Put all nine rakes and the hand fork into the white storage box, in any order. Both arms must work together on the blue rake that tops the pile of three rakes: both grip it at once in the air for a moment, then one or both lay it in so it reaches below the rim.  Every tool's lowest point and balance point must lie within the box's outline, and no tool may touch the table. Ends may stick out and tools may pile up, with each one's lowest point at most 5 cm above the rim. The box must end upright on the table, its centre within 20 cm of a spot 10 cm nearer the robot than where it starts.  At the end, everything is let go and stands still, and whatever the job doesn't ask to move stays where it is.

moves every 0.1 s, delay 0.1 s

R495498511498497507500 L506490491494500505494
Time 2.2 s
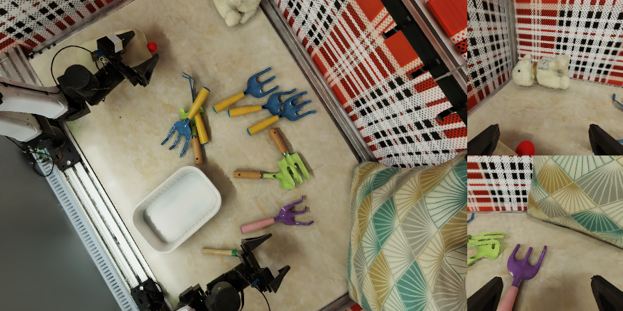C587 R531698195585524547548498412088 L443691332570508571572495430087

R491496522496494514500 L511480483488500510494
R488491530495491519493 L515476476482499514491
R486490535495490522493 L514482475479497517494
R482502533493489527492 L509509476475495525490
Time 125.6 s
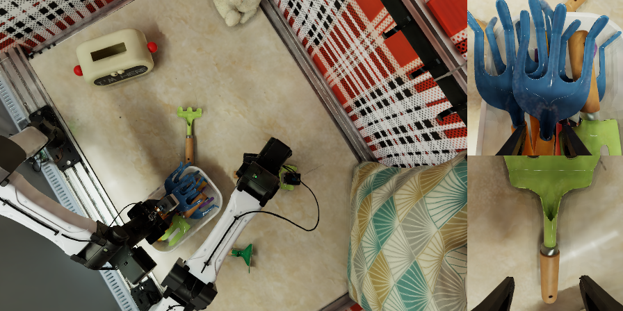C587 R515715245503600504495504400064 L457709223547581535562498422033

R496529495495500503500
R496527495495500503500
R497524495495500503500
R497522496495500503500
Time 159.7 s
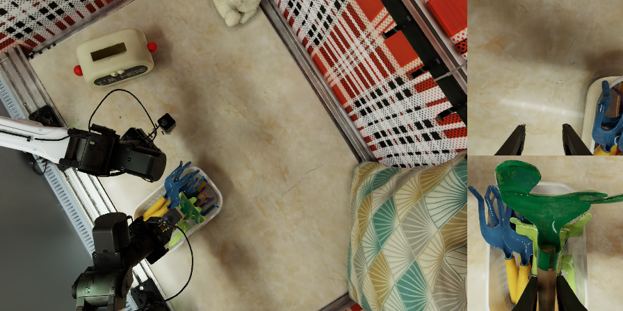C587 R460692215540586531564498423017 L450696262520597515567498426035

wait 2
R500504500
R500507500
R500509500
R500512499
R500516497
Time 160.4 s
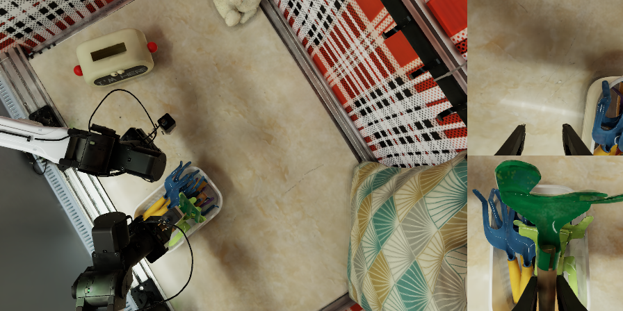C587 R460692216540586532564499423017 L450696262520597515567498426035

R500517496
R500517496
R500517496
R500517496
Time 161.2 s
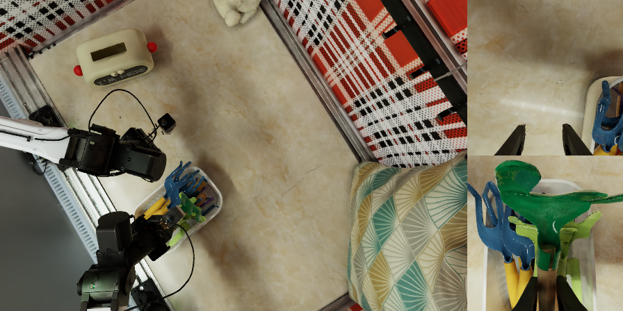C587 R460696216540586533564499423017 L450696262520597515567498426035

R501520496497500501490
R501520496497500501490
R501520496497500501490
R500520496497500501490
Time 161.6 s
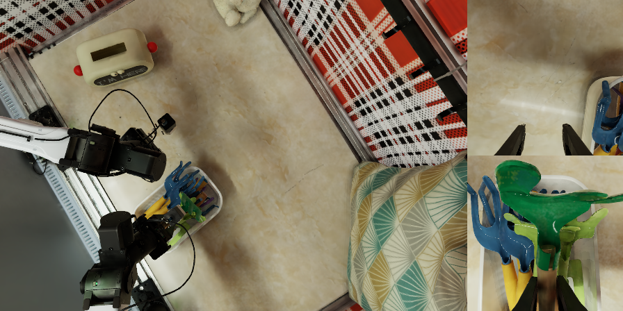C587 R460699216540585533564500423017 L450696262520597515567498426035

R500521495496500501490
R500523493495500501490
R500526491494500501490
R500527490493500501490
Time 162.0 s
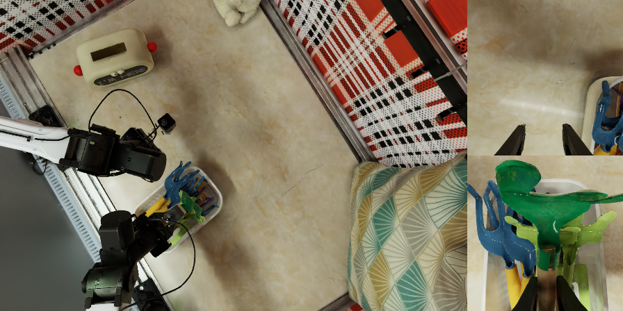C587 R460699218540584536564502423017 L450696262520597515567498426035

R500500500500500500490
R500500500500500500490
hold
R500502498
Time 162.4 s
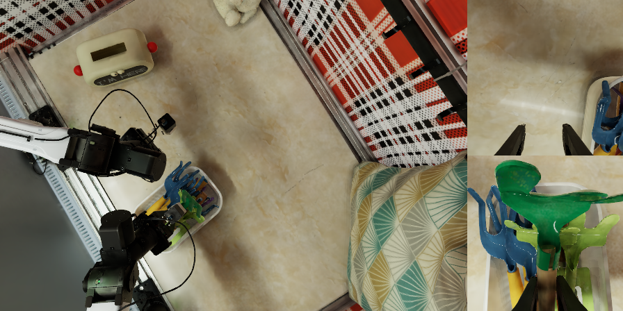C587 R460699219541583538564503423017 L450696262520597515567498426035

R500502498
R500502498499500500515
R500502498499500500515
R500502498499500500513
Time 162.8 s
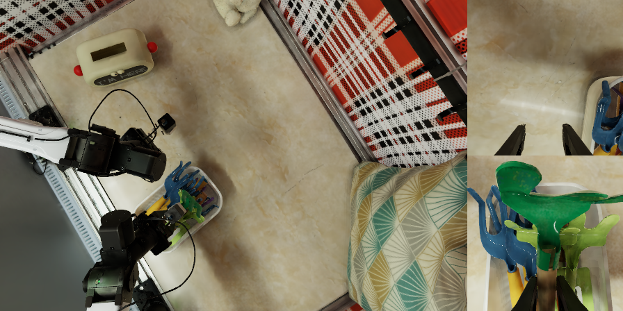C587 R460699219541583538564503423024 L450696262520597515567498426035

R500502498
R500502498
R500502498
R496486494
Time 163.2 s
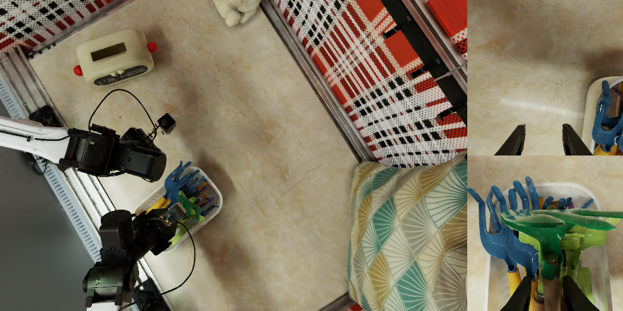C587 R460699219541583538564503423030 L450696262520597515567498426035

R491470490
R493453483
R499445476
R515460466498503500500
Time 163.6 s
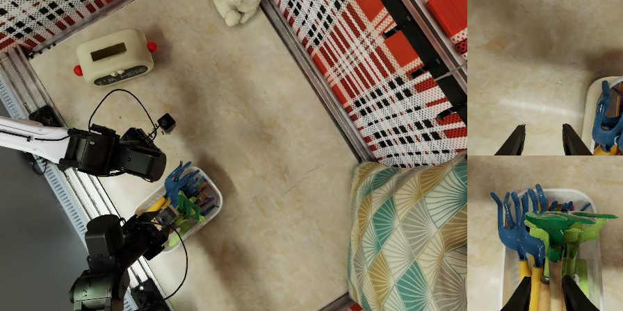C587 R457689217540582541566505425030 L450696262520597515567498426035

R525477461495502500500
R529491463494502500500
R530495466494500500500
R526496470494497501500
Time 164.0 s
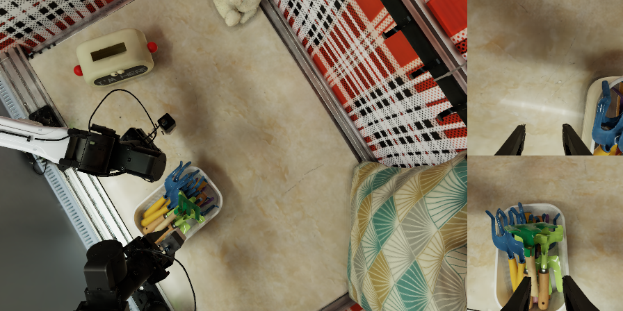C587 R465678208543581540562506422030 L450696262520597515567498426035

R523498473495496502500
R513502481495495502500
R509503486496494502500
R507503489496494503500
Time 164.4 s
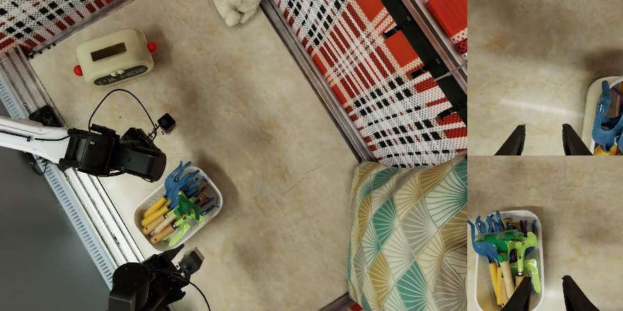C587 R474675200544581538561504421030 L450696262520597515567498426035

R509502489497496503500
R507501490498496503500
R504500493500496502500
R503499495500496502500
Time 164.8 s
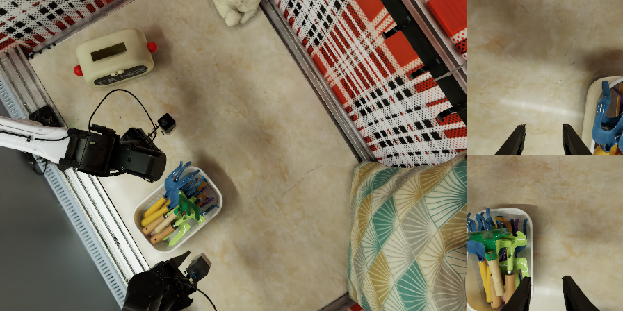C587 R477674196543583536562502422030 L450696262520597515567498426035

R503499496500497502500
R504500497500497503500
R504499497501498503500
R503498499501498502500
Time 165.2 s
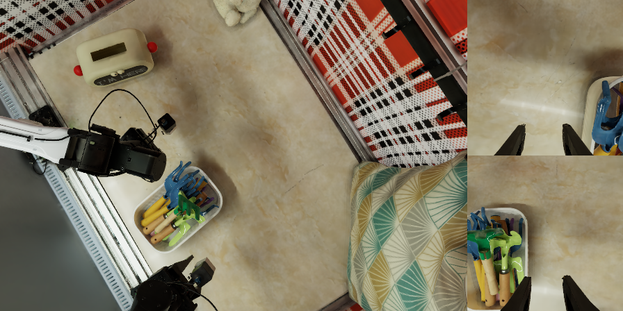C587 R479674193543583536563501422030 L450696262520597515567498426035

R500497501502497502500
R499498502502497502500
R499497503502498502500
R498497503502499502500
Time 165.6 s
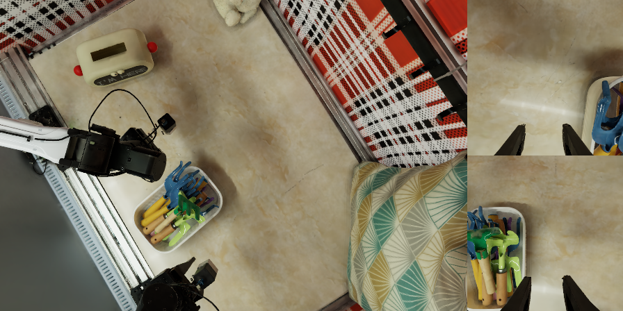C587 R480674193542583536564501423030 L450696262520597515567498426035

R498497503502499502500
R499498503502499502500
R499499503
R500499502
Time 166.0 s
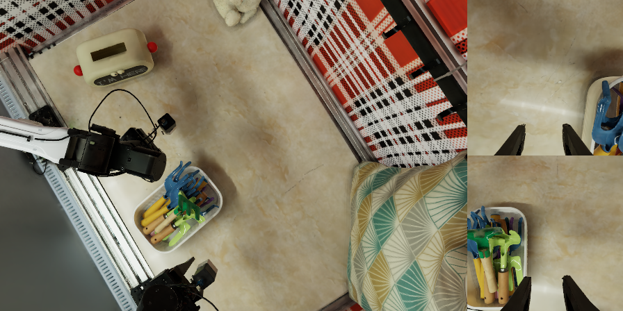C587 R480674193541584537564503423030 L450696262520597515567498426035

R500499502
hold
hold
hold
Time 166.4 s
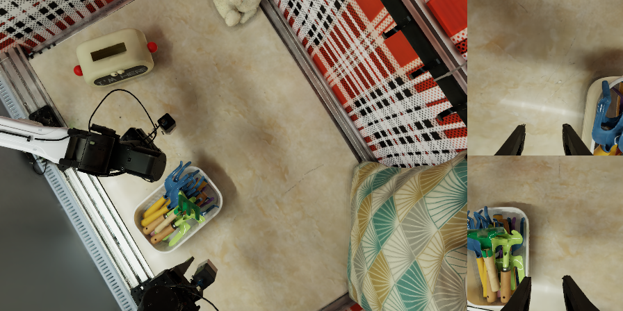C587 R480673193540584538565504424030 L450696262520597515567498426035

hold
hold
hold
hold
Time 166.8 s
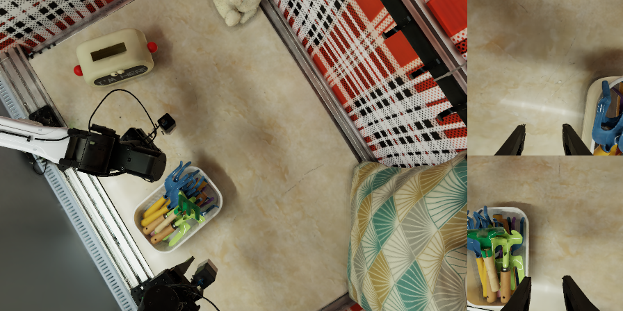C587 R480674193540584538565504424030 L450696262520597515567498426035

hold
hold
hold
hold
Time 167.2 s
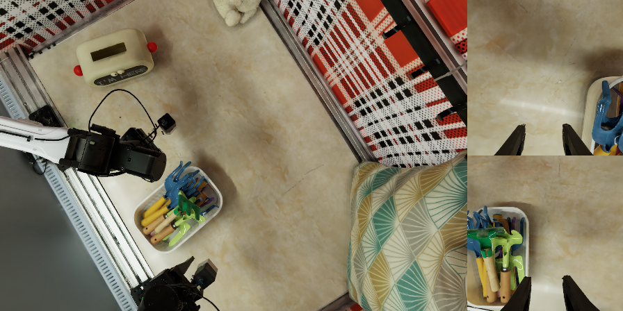C587 R480674193540584538565504424030 L450696262520597515567498426035

hold
hold
hold
hold
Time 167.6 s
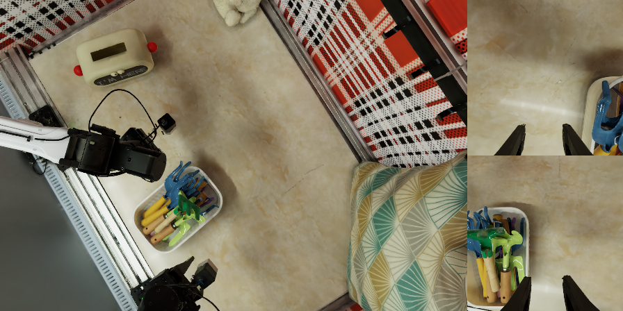C587 R480674193540584538565504424030 L450696262520597515567498426035

done
